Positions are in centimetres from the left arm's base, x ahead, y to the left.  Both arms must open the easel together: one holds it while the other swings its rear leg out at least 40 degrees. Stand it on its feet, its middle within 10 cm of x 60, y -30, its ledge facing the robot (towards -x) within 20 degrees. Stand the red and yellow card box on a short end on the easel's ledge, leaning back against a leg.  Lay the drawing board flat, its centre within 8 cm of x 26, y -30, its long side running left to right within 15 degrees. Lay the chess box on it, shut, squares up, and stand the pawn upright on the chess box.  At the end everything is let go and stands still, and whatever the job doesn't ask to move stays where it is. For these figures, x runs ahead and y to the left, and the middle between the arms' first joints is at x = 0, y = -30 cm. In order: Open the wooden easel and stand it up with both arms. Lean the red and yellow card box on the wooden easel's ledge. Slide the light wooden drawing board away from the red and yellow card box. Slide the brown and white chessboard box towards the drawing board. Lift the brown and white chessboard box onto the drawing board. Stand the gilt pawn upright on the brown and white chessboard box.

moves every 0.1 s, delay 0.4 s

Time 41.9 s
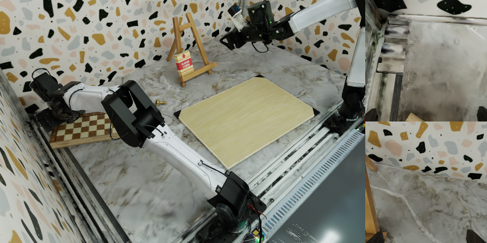C544 R545617501445541573572479566080 L391654415454575548571498571094

L555518462478497478500
R495503488499496498500 L562515458476496476500
R489507477498492497500 L565511457476496476500
R482511461496487495500 L565507458477495477500
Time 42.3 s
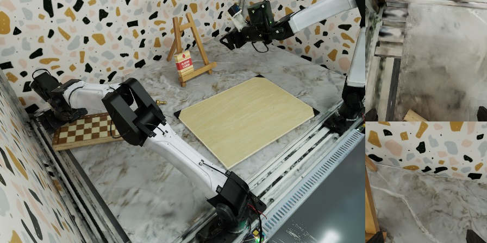C544 R545617501445541573572479566080 L395655411459581542569498572095

R478515450495483493500 L564504459478495478500
R477517444494480492500 L567502460481494479500
R478518443494479491500 L566500462483494480500
R479517443494479491500 L566499462485493482500
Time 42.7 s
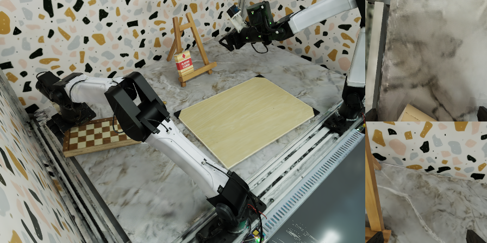C544 R542618496442542570568478570080 L407656402472592526566499575095

R479517443494479491500 L563499464487493484500
R478516443494479491500 L562498466490493488500
R476515444494479492500 L561498469492493491500
R476518443494479491500 L552497474494494494500
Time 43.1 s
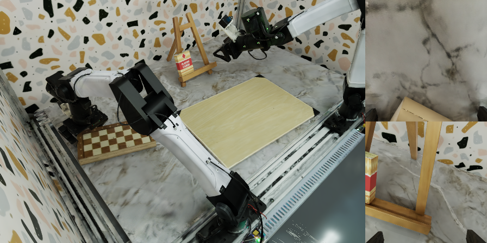C544 R534623479433550555551478583080 L422656394485598512562499579095

R477521443494479490500 L542497480496494496500
R478521442494479490500 L532496485498495498500
R478520442493479490500 L529495487498496499500
R479520442493479490500 L513491494499497502500
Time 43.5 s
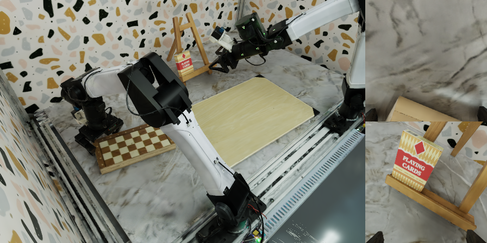C544 R526626462428557539532478592080 L439657385494600504557500582095

R480520442493479490500 L497486501500498504500
R481520442493479490500 L492469498504504503500
R482521441493479490500 L493453493507509501500
R482521441493478490500 L499450483511519497500
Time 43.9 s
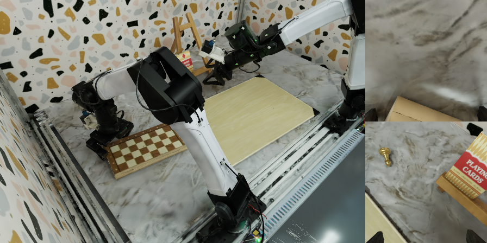C544 R517631445427565521511481598080 L446657382495600504553500585095

R483521440493478489500 L503449473514527494500
R485521441494478489500 L506458470517533492500
R487521442494479489500 L510468473519537491500
R490520447494480489500 L514482477519538491500
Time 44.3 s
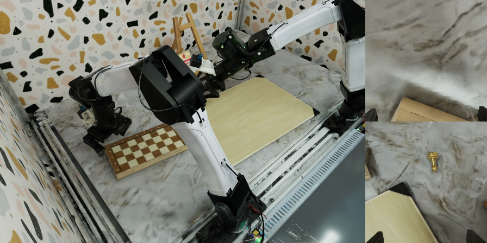C544 R509636427429570503491486599080 L442650383493599510557495582095

R493519452494482489500 L517493481518538491500
R497518461495484490500 L518512487514531491500
R500516467495487491500 L518525492511525491500
R505513477496490492500 L518519498508517493500
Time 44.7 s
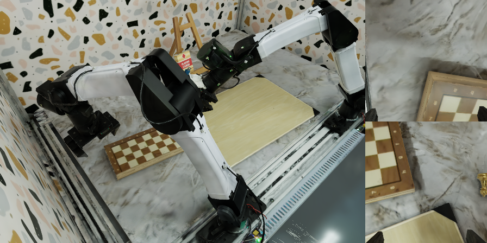C544 R501640410435575486471492595080 L438639372503596527576480562095

R507511486497493493500 L516509500506511494500
R509509492498496495500 L515502500504506495500
R507507494498497496500 L513500499502504495500
R506507494498497496500 L513501498501502495500
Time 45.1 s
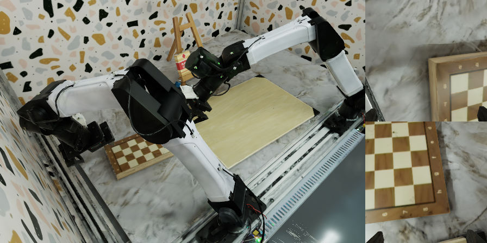C544 R497643401441577477459496591080 L438645368516592535587470539095

R506507494498497496500 L513501498501502495500
R505506495498498497500 L512501498501501495500
R503504496 L509500498501501496500
R502502497 L505499499
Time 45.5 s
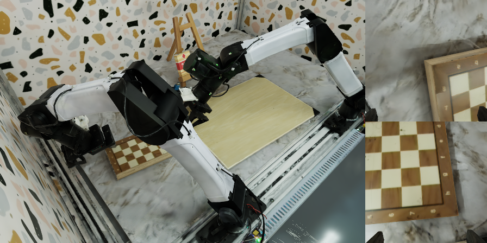C544 R498643400443579475458498591080 L439645369517591537589470535095

R501502498 L503499500
hold
hold
hold
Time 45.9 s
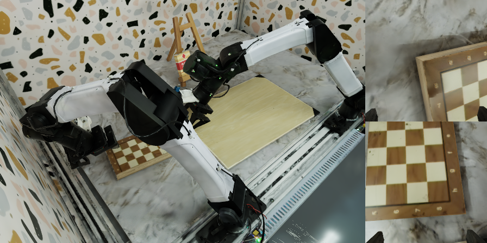C544 R499644399446579473456500590080 L442645368521590538588466533095

hold
L499499500500500501495
L499499500500499501495
L499500500499500501490
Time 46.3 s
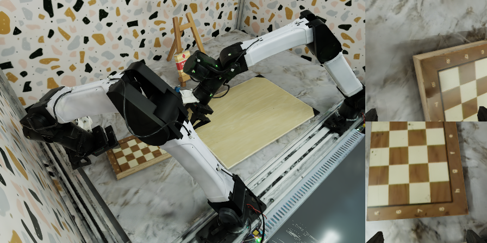C544 R499645398446579473456501590080 L442645368522590538588465533095

L498499500500500501490
L497498501500499501490
L497498501500499501490
L498498501500500501490
L498498501500500501490
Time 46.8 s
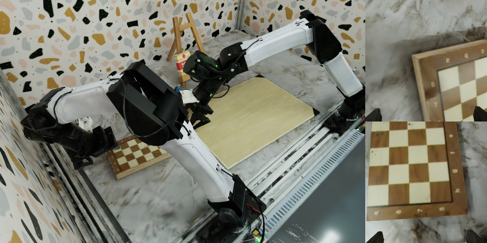C544 R499645398446579473456501590080 L443645368522590537587464533083

L498498501500500501490
L498498501500500501490
L498498501500500501490
L498498501500500501490
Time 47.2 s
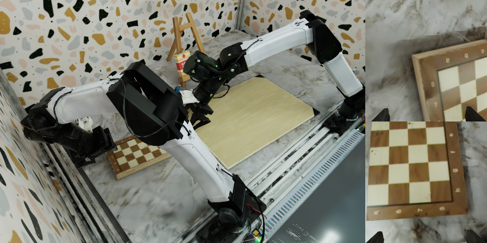C544 R499645398446580473456501590080 L443645368522590537587464533068

L498498500500500501490
L499499500500500501490
L499500500500500501490
L499500500500500501490
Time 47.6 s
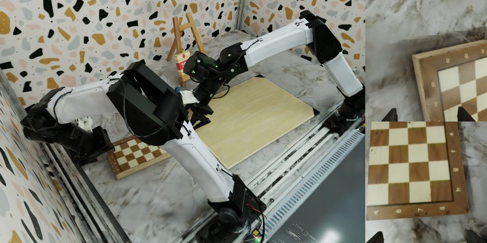C544 R499645398446580473456501590080 L443645368522590538587465533053

L499500500500500501490
L500500499500500500490
L500500499500500500490
L501500499499500500490
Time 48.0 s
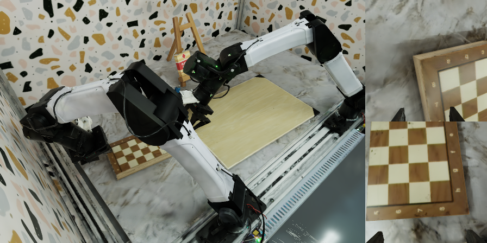C544 R499645398446580473456501590080 L442645368522590538588465533038

L501500500499500500490
L501500500499500500490
L500500499500500500490
L500500499500500500492
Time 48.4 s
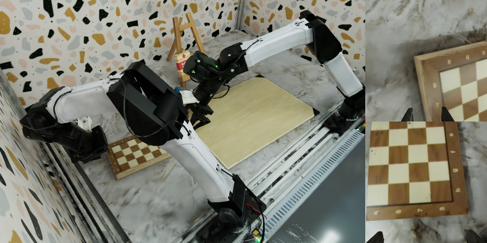C544 R499645398446580473456501590080 L442645368521590538588465533023

L500500499500500500494
L501500500500500500495
hold
hold
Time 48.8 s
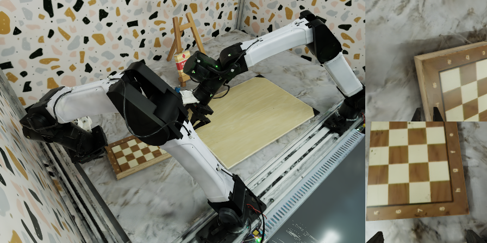C544 R499645398446580473456501590080 L442645368521590538588465534007

hold
hold
R502509497500496500500 L501508492499497500500
R504518494500493500500 L501516484499494500500
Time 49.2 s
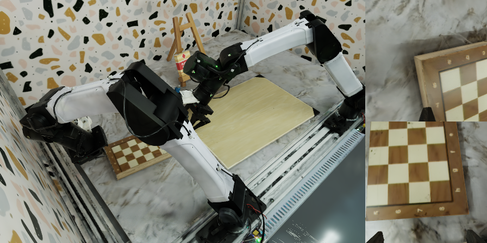C544 R499645399446580473456500590080 L442645368521590538588465534000

R504527494500494500500 L499524485499494500500
R502530494500495500500 L494527489500495502500
R496522493499496502500 L495523498501497502500
R491512491498496504500 L501521503
R486499489498496506500 L507515505501500499500
R484492487498496506500 L511509508501500497500
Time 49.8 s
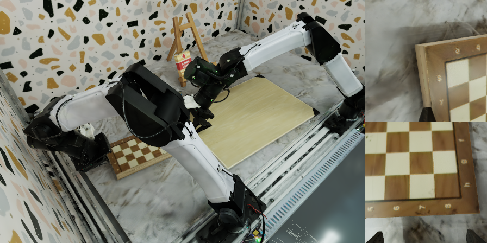C544 R501653398448581473453500589080 L444651364521590538585464538000

R485487487497496507500 L515503509502500495500
R487483488497496508500 L520500512503501493500
R487478488496496510500 L529498513503501490500
R486473486496495513500 L536497516504502487500
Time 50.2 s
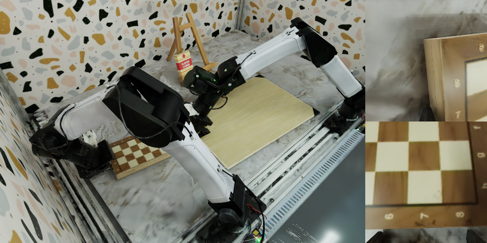C544 R498657397447579471452499588080 L445656364521590538585464539000

R485465485495495515500 L542494518504502484500
R484458484495494517500 L549491520505503481500
R485448485495494517500 L550481521505503481500
R486438485495494517500 L551472522506502481500
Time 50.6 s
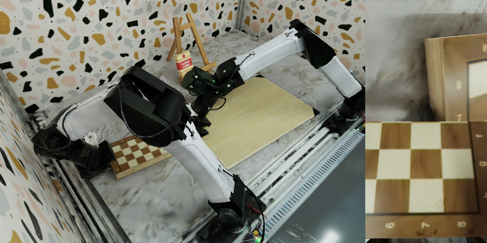C544 R498657396446579471452499588080 L445656364518591538586467540000

R490428487495494518500 L555464524506502481500
R493417488495494519500 L559461524506502480500
R504417494495494520500 L570469529506502480500
R513419500495494522500 L578479533506502480500
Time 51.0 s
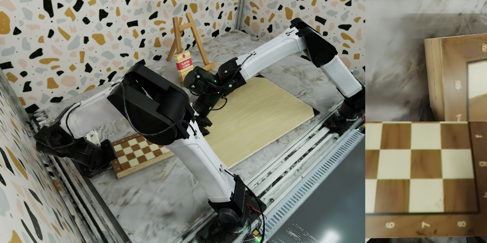C544 R499657397446579471452500588080 L446654366516591537586469539000

R520428505495493522500 L585489536506502480500
R517434508495493524500 L582492539507502482500
R512436509495493526500 L577493539507501484500
R511438510495494527500 L574493539508501485500
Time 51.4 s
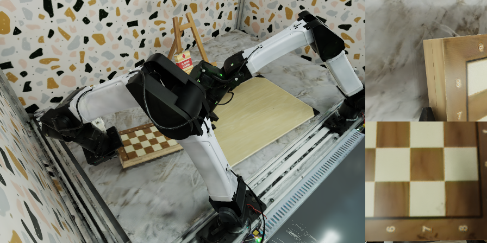C544 R509652400449581472453501588080 L455645370518591537587468538000

R510438510495494527500 L571492539508500486500
R509439510495494527500 L570493538508500486500
R509440511496494526500 L569493538508501487500
R510443512496493526500 L568493538508501487500
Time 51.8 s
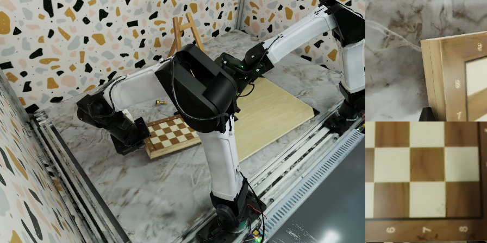C544 R527651408451583473454502589080 L473645378521591535587466535000

R510445512496493525500 L568493538507502487500
R511448512497493525500 L567492537507502487500
R511450511497492525500 L566492537506502488500
R513452510497492524500 L567493535506502488500
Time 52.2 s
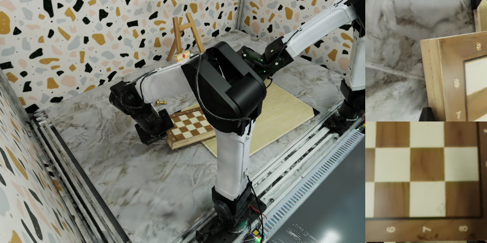C544 R543650416450583474455501589080 L489645387521591537588466533000

R513455510497491523500 L565493535506502489500
R513458509497491522500 L564494534506502489500
R507465507497491521500 L556498530505502489500
R502471504497491520500 L550502527505502489500
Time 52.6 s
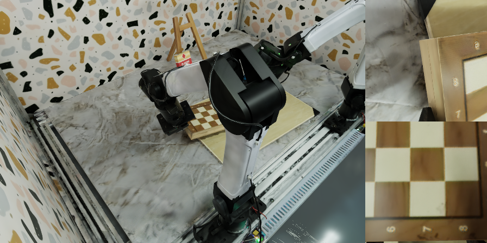C544 R558649425449582475457500590080 L503644396521590538589466530000

R495477501497491519500 L541506522505502489500
R492481499497492518500 L536510521504503490500
R491483498498493517500 L531513520504503491500
R490484499498493517500 L528514520504503493500
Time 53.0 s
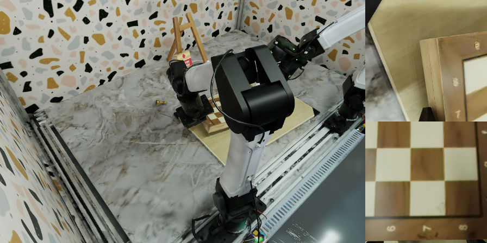C544 R571650431448582475457500590080 L516645403521590539589466531000

R492485500498494514500 L521513516503502495500
R496487501498496511500 L515511514502501497500
R503492501499497506500 L511510512501500499500
R510498501499499502500 L508511509500499500500
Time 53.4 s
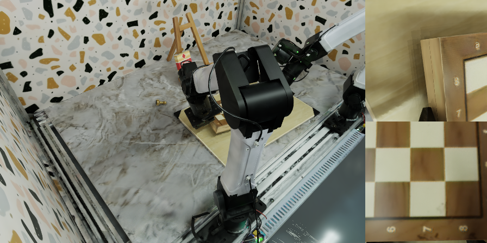C544 R576654433448582475457501590080 L521649404523590537588465532000

R516497503 L500508505
R523495506499498500500 L491504501501500500500
R524478506 L488492499
R522461502 L488481498
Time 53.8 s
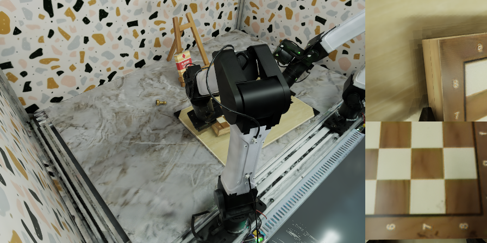C544 R577654434446580474456500590080 L523652405520591536588467534000

R495450499498499502500 L485466495501500501500
R471448499497501504500 L480453496503500502500
R450464497495504504500 L469457490504498504500
R438478496493506503500 L463468483503496505500
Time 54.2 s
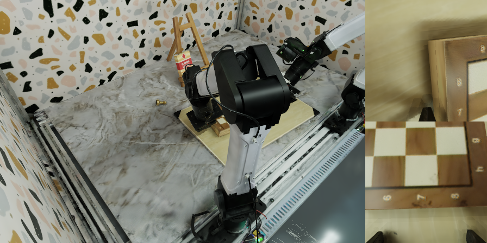C544 R584652438447581475457499590080 L521652404520591535587467536000

R430487501494509503500 L463482479502496506500
R424485507496512506500 L466487482502497506500
R419482510498513509500 L471490487503498507500
R417483510498513510500 L475493490502499506500
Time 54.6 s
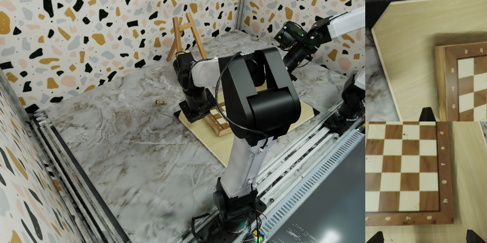C544 R570640437444578474456498590080 L512638402514590542587468538000

R417487510498512510500 L484497494501500505500
R418491510498512510500 L491500497500501503500
R419495510498512510500 L496501499
R420497509498512510500 L496502499
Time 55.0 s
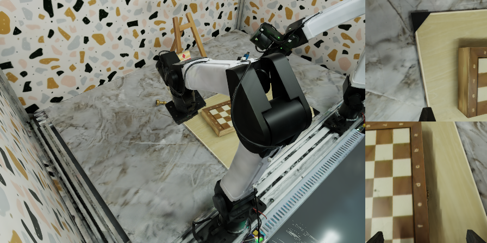C544 R547641438440576476464501593080 L502633397507589545586472542000

R420500509498511510500 L496501500
R420501509499511509500 L496502500
R425501508499510509500 L496502500
R430501508498510509500 L497502500
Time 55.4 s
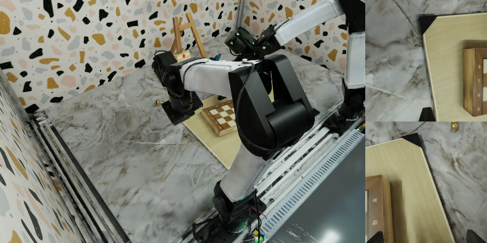C544 R522645439434572481472500596080 L501633396506589545587473542000

R444499507498508507500 L498502501
R454497507498507506500 L499501501
R472492506499506505500
R486489503499504503500
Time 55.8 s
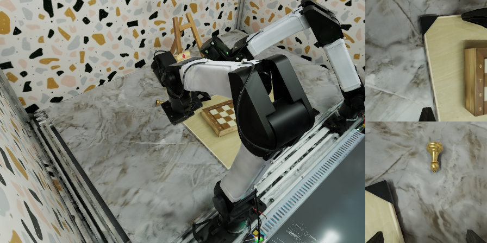C544 R499651440428568486480500598080 L500633395506589545587473541000

R494489502499503502500
R494488502
R494488502
R494488502
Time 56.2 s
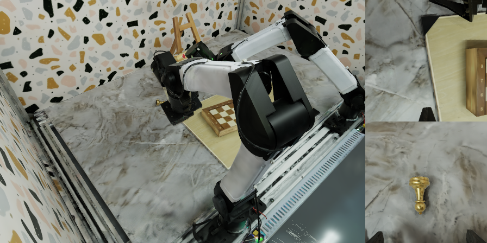C544 R489653441425565489485500599080 L500633395505589545587474541000

R495490501
R498494500
R500498500
hold
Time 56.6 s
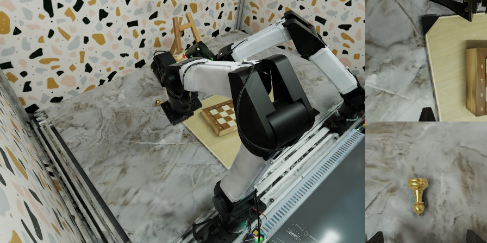C544 R488652442424565490487500599080 L500633395505589545587474541000

hold
R492506496500497500460
R484513492500495500460
R478519489501494500475
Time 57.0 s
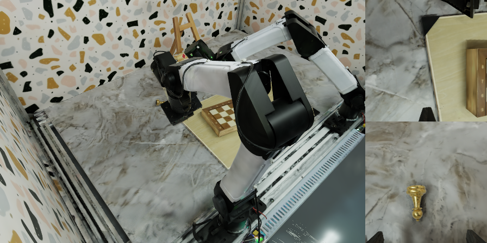C544 R487651442424564490487500599080 L500633396505589545587474541000

R480528486500493498495
R490525488500493497500
R498516492500495498500
R503507496500496499500
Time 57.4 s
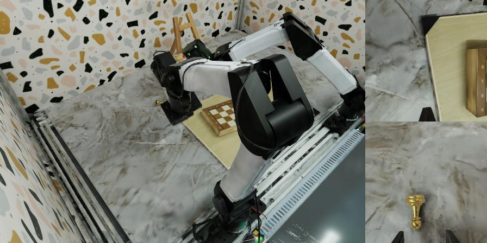C544 R482651442422562490486500599039 L500633396505589545587474541000

R502503498500497499500
R502503498500497499500
R502503498500497499500
R502503498
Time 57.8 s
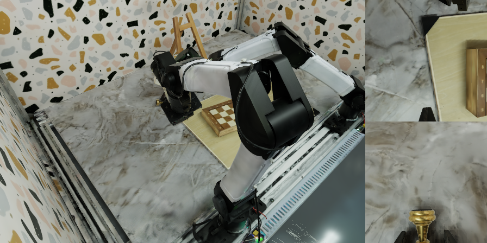C544 R479656439424564487483500599037 L500633396505589545587474541000

R502503499
R501503500
R501503500
R501503500
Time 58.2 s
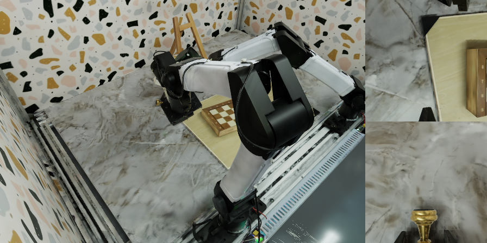C544 R479656438424564486482500598037 L500633396505589545587474541000

R501503500
R501503500
R501503500
R501503500
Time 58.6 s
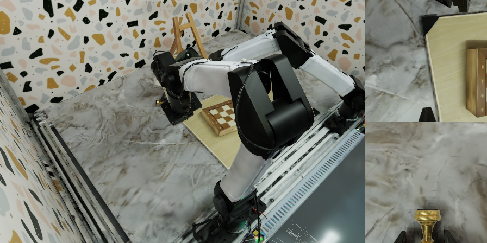C544 R479656438424564485480500598037 L500633396505589545587474541000

R501503501
R501503500
R501503500500500500495
R501503500500500500495
R501503501500500500490
R500502501500500500490
R500502500500500500490
R500502500500500500490
R500502501500500500490
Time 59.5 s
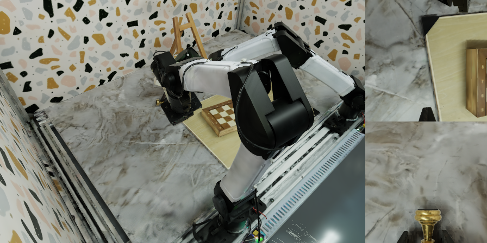C544 R479656438425564485480500598029 L500633396505589545587474541000

R500502501500501500491
R500502501500501500493
R501502501500501500494
R501502501500501499495
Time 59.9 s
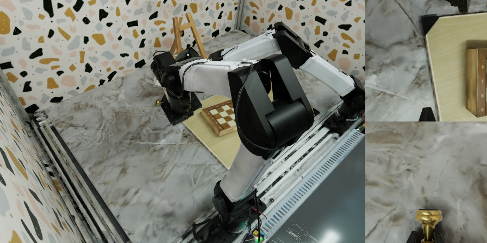C544 R479656437424564484480501598014 L500633396505589545587474541000

R501502501500501499495
R503483500501500498505
R506464500
R527451496508494494500
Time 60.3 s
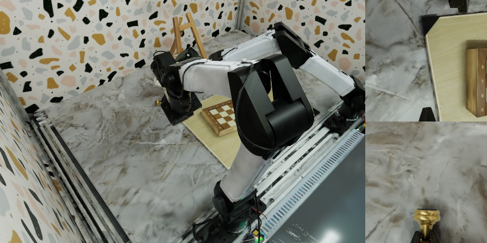C544 R479656437424563484480500598011 L500633396505589545587474541000

R547439492515488492500
R565436488523482491500
R570434488527478493500
R573442486530475493500
